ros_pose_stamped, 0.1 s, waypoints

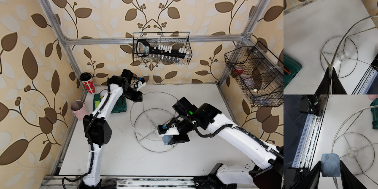R 172 -85 220, -4 54 -84, 99 10 2, 43. L 450 30 192, 14 -52 -85, -70 -65 28, 3. Camera -107 42 879, 66 -3 -75, -9 -100 -4
right_pose: {position: {x: 0.1719, y: -0.0850, z: 0.2198}, orientation: {x: -0.641, y: -0.714, z: -0.197, w: 0.202}}
right_gripper: {position: 0.0434}
left_pose: {position: {x: 0.4500, y: 0.0297, z: 0.1924}, orientation: {x: 0.893, y: -0.353, z: 0.166, w: 0.224}}
left_gripper: {position: 0.0030}

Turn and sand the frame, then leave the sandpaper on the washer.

right_pose: {position: {x: 0.1890, y: -0.1133, z: 0.2160}, orientation: {x: -0.588, y: -0.746, z: -0.231, w: 0.212}}
right_gripper: {position: 0.0000}
left_pose: {position: {x: 0.4507, y: 0.0306, z: 0.1928}, orientation: {x: 0.891, y: -0.359, z: 0.167, w: 0.221}}
left_gripper: {position: 0.0000}
